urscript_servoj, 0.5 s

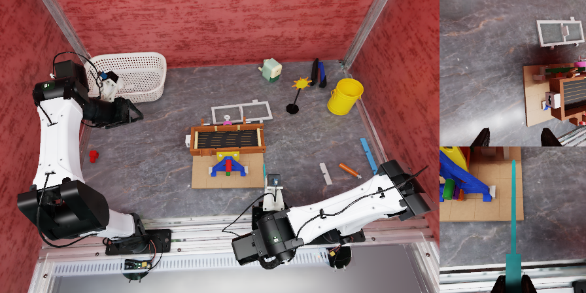R joints 103 84 61 -81 39 112, 62 -93 136, 66 -5 -75, -7 -100 1, 11. L joints 13 83 87 -76 31 10, 309 283 242, 36 -44 -82, -12 -89 43, 45. Camera -133 34 831, 49 0 -87, -5 -100 -2
servoj([1.8012, 1.4617, 1.0683, -1.4141, 0.6831, 1.9531]) # right
rq_move(222) # right
servoj([0.2274, 1.4530, 1.5184, -1.3232, 0.5445, 0.1680]) # left
rq_move(126) # left

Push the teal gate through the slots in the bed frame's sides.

servoj([1.7094, 1.4379, 1.0420, -1.3867, 0.7345, 1.8240]) # right
rq_move(255) # right
rq_move(124) # left
